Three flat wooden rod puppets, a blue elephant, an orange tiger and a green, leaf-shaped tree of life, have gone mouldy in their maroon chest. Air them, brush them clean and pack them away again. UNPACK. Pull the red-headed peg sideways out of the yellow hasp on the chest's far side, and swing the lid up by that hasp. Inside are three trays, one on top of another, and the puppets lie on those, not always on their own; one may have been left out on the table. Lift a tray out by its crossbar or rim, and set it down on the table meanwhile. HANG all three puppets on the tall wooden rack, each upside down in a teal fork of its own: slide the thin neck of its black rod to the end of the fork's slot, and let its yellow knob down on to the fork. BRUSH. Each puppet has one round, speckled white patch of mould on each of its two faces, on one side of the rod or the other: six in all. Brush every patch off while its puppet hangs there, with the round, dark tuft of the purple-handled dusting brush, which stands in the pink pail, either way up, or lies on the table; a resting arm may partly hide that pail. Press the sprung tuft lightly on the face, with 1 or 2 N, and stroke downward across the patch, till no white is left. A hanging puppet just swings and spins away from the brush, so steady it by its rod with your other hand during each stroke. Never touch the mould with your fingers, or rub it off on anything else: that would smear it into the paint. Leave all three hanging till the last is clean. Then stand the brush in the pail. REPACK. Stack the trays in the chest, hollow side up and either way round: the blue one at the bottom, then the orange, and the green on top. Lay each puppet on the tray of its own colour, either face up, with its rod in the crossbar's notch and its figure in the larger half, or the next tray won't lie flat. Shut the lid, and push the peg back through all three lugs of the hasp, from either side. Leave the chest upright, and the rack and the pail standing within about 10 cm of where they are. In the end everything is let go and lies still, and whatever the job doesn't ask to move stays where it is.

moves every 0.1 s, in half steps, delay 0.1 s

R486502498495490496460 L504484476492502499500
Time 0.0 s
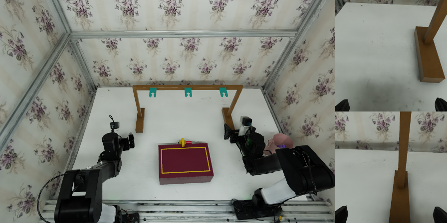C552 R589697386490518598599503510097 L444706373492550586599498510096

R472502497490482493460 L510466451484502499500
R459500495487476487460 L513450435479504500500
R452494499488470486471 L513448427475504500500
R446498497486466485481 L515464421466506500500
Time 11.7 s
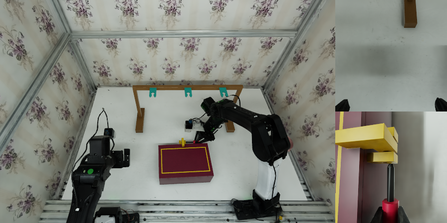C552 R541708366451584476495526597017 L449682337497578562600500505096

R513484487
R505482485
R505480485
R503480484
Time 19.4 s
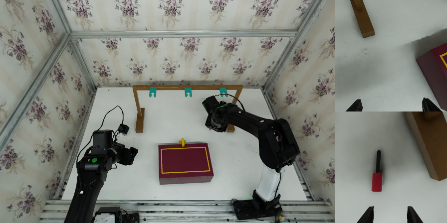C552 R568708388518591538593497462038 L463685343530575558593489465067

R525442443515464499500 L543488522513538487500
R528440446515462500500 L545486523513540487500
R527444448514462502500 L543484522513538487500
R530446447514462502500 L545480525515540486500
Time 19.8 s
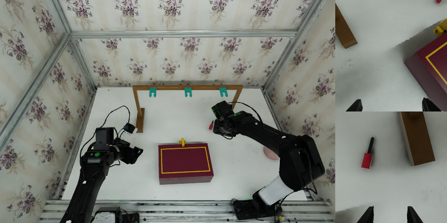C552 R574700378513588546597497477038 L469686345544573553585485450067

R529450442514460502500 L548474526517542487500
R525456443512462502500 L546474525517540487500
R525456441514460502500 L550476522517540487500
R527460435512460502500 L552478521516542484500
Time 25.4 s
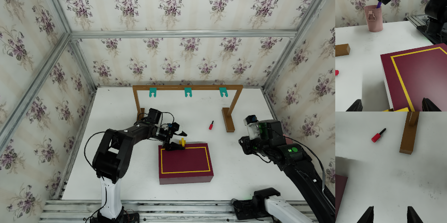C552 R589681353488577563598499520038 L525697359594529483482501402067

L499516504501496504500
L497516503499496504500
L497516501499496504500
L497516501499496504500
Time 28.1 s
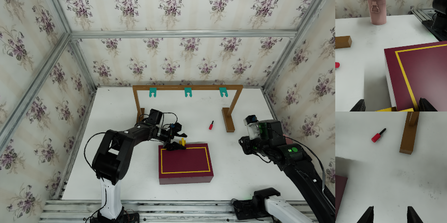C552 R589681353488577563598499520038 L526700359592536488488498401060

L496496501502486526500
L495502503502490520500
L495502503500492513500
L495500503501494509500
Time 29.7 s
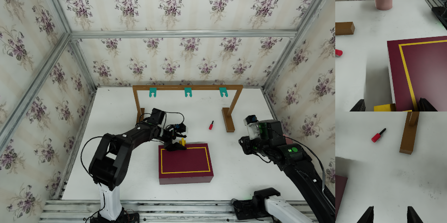C552 R589681353488577563598499520038 L525700359587549495495498400051

L500500500500500500460
L500500500499502497460
L501500498498502499460
L500478494515502500490
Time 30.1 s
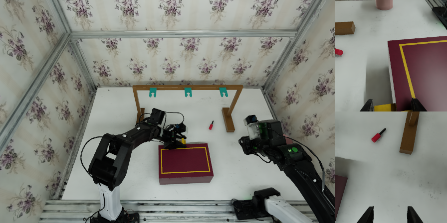C552 R589681353488577563598499520038 L525700359587549495495498400042

L501456492531502502490
L500436487546502502490
L499426485554502501490
L499426479556502501490
L500430475554502501490
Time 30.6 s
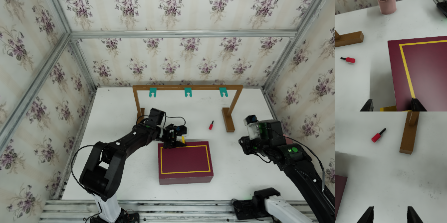C552 R589681353488577563598499520038 L525691358586550506496519402042

L502434469554504503490
L501440465552504502490
L501444458552504502490
L502446454552504502490
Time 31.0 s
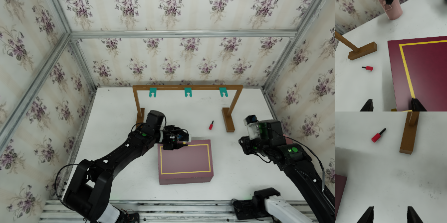C552 R589681353488577563598499520038 L525681353585548520496546411042

L501454450549504503490
L502460448549506503490
L501464444549506505490
L502468442549504505490
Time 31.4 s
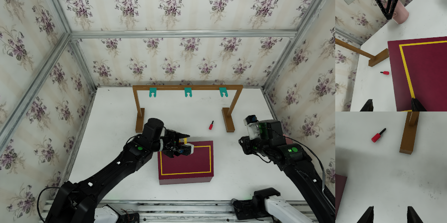C552 R589681353488577563598499520038 L526672346585542533495569428042

L501474439549504505490
L501480437549504505490
L501486437548504507490
L501492439548502507490
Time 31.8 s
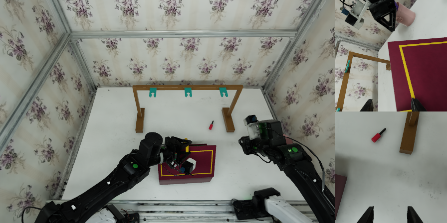C552 R589681353488577563598499520038 L526665336585532543493586450042

L499498439548500509490
L499502439548500509490
L498508441548498509490
L498512442548498509490
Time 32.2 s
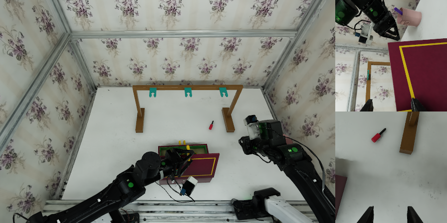C552 R589681353488577563598499520038 L527662325585520548491597476042

L498516449544496508490
L498520460537494508490
L497520470531494508490
L496518486521494507490
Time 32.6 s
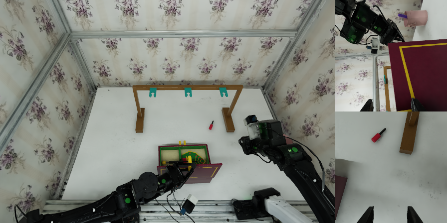C552 R589681353488577563598499520038 L528662315586509550490599500042

L495516490517494506490
L497518489515496505490
L497518489517496506490
L497518491515494505490
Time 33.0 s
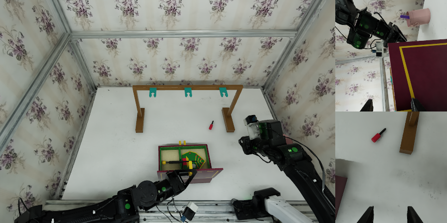C552 R589681353488577563598499520038 L528662311586504551489599510042

L496514492515494505490
L496512492515494505490
L496512494513494504490
L496510501510494503490
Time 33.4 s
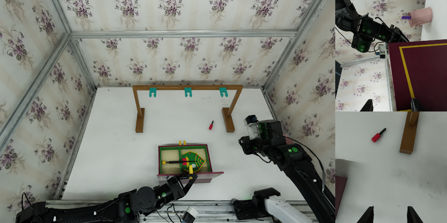C552 R589681353488577563598499520038 L528663308586501551489598518042

L494508506506494502490
L495506509503494503490
L495506509501494503490
L495506509501494503490
L495506509501494503490
L495506509501494503490
L495506509501494503490
R478502495495484496500 L495506509501494503529
R456506492492470491500 L495506509501494503529
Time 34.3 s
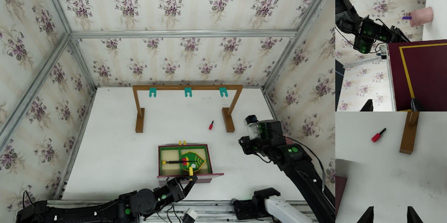C552 R588681353488577563598499520038 L528663307586500551488597520043

R439506489489460488500 L475506488502494501526
R432502489490456486500 L461486458500500494500
R432494491492456487500 L446472457487494487500
R434492489493454489500 L445452470475490481500
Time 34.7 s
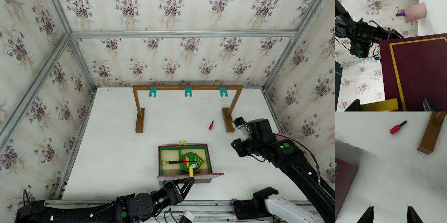C552 R579685351481582554592495540038 L524666304584502554484597521070

R434494489491454489500 L451436495462482475500
R433494487491454489500 L456426505455480471500
R429496485492452487500 L454418512453480464500
R428498483492452487500 L451420516452480459500
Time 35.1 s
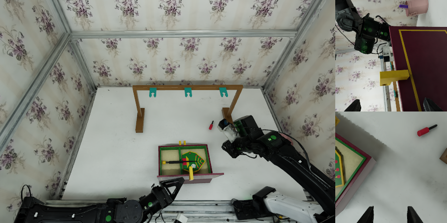C552 R568686350475587543579492561038 L515660303579504562490599506070

R430500484491452489500 L446430523452480459500
R430500484491452489500 L446434525453480457500
R428502483491452489500 L444440530455480456500
R426502480489452488500 L440446535455478456500
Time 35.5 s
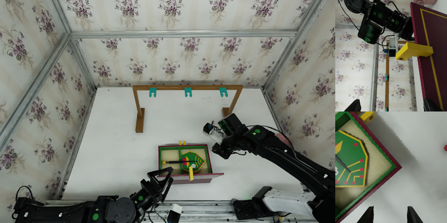C552 R557688347473591531561491579038 L507653307570507571504599486070

R427502479489452488500 L442456536458476455500
R428504477489452488500 L446462531458478453500
R428506475489452488500 L448474530460480454500
R428508475489450488500 L448478530461478452500
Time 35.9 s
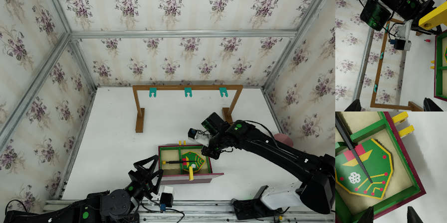C552 R544689345473594520539492592038 L496651315556513582520594471070

R430510475487450487500 L454482525463480450500
R431510473487450487500 L462486519463484450500
R432510470487450487500 L465490518466484449500
R433512466488450486500 L467494517468482450500
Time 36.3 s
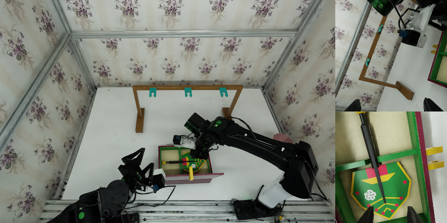C552 R532692343476597509515495599038 L485655323539522589539584462070

R460508474489464490500 L473496512470482448500
R485504482492478493500 L475498511472482449500
R506498489493490496500 L477500514472480449500
R506496494494494498500 L479502514474480452500
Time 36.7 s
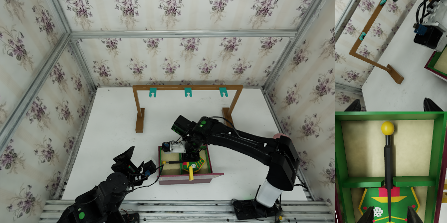C552 R524693340479598502497497600038 L477661327526531591558570459070

R504494495494496498500 L482504515474480452500
R501494496 L485504514476480452500
R501496498 L487502515476478452500
L487500515477478453500
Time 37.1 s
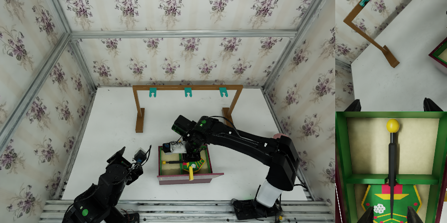C552 R524692339479598500495498600038 L468667330513543590575555463070

R504506499 L486498517477476453500
R504504501 L486498518479476453500
L488498517481476454500
L490498518481476454500
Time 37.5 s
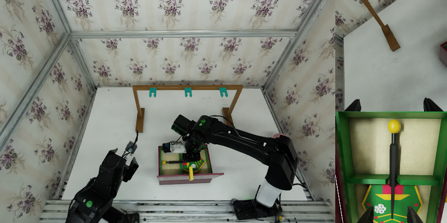C552 R524693339480598499495500600038 L461674332501556583588539472070

L489498520483476455500
L489496522483476455500
L491496520486478458500
L496492520490480461500
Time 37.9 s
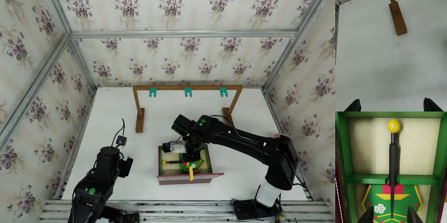C552 R524693339480598499495500600038 L453680333494568573596523486070

L503486518495486465500
L511476518503492472500
L513472519506494475500
L514470521507496477500
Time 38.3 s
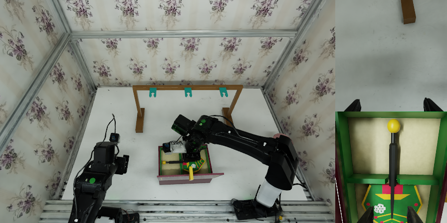C552 R524693339480598499495500600038 L450684333492576565599513496070

L507472523505494478500
L507474523505494478500
L507474523505494478500
L507472523507494479500
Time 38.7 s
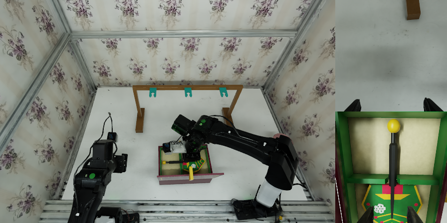C552 R524693339480598499495500600038 L448685334492579560600509501070

L512468523511496480500
L516466522512498483500
L518462523515502486500
L518462523515502486500
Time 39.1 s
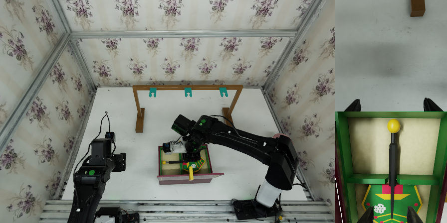C552 R524693339480598499495500600038 L447687334492581558600506505070

L518462523515504486500
L518462523515504486500
L517466520514502490500
L512478516511502493500
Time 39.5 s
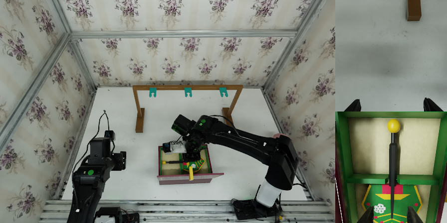C552 R524693339480598499495500600038 L448684335495580560600503505070

L507488511506502496500
L504494508
L503496505
hold
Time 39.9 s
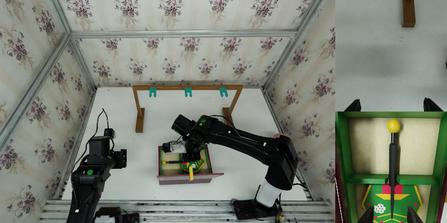C552 R524693339480598499495500600038 L449682336498578563600500504070

hold
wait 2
R473512500503500490500
R450524499504500480500
R432530501508502475500
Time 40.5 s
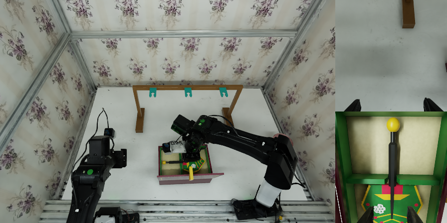C552 R523694339483598499495500600038 L449682337498578563600499504070

R441520496508500482500
R465516497507502485500
R483516501506504489500
R484518503506504494500
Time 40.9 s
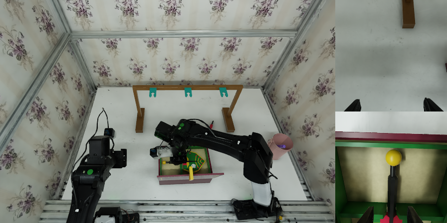C552 R514700339492600500494499600038 L449682337498578563600499504070

R487518502506502496500
R485514501
R483512501
R484516499
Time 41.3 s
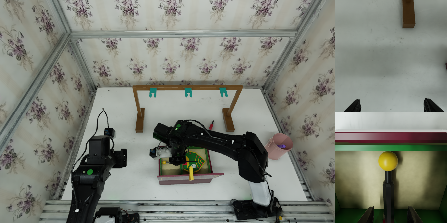C552 R514703339496600501496499600038 L449682337498578563600499504070

R488520498
R490524497
R490520497
R489514496
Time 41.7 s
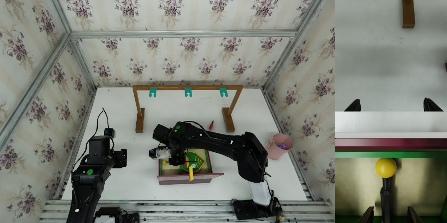C552 R514705340496600501496498600038 L449682337498578563600499504070

R488508498
R490506497
R491506495
R493506496
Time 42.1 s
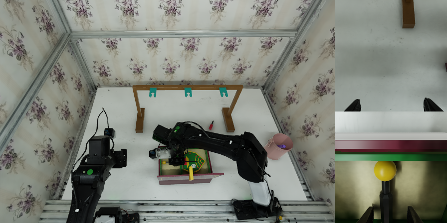C552 R513706340495600502496498600038 L449682337498578563600499504070

R493506496
R496504499
hold
hold
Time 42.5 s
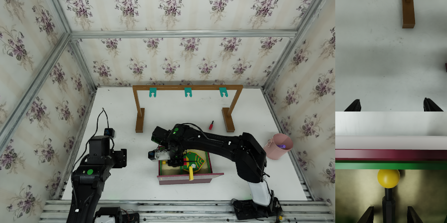C552 R512707339496600503495497600038 L449682337498578563600499504070

hold
hold
R500498500500500500462
R500498500500500500462
R500498500500500500485
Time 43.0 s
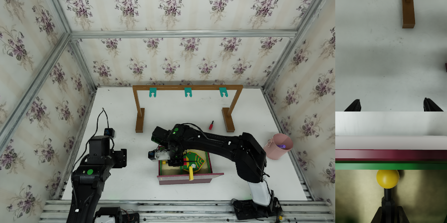C552 R512707339496600502495497600014 L449682337498578563600499504070

R499498502500500500490
R499498502500500500490
R499498502500500500490
R499466504
R497434503
R511406512509508505490
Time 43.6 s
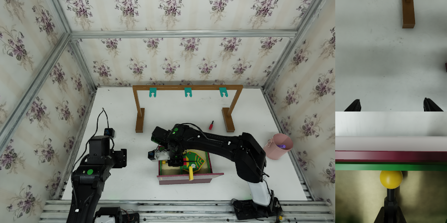C552 R512706339496600502496498600011 L449682337498578563600499504070

R531392521517516507490
R558402529525526508490
R569402539532532512490
R576414550537538516490
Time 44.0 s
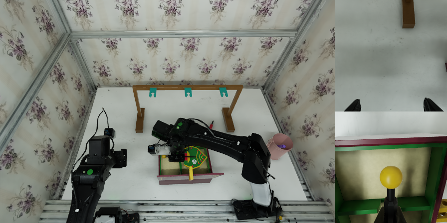C552 R514694341493599510502490600011 L449682337498578563600499504070

R573428555541540517490
R563438558544540520490
R556440560545540523490
R553440563546540525490
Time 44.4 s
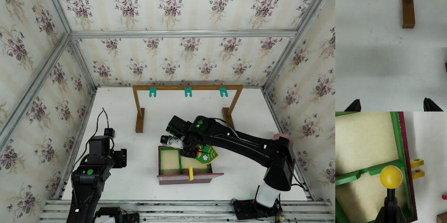C552 R526687346492596527519475595011 L449682337498578563600499504070

R551440565550542527490
R549442564550542527490
R546442565552540527490
R546440567553540530490
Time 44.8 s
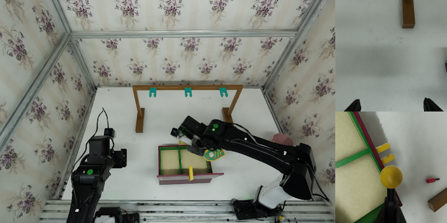C552 R535683352491588546537460584011 L449682337498578563600499504070

R546440567553540530490
R546438565555542532490
R544436565555542532490
R543436562557542533490
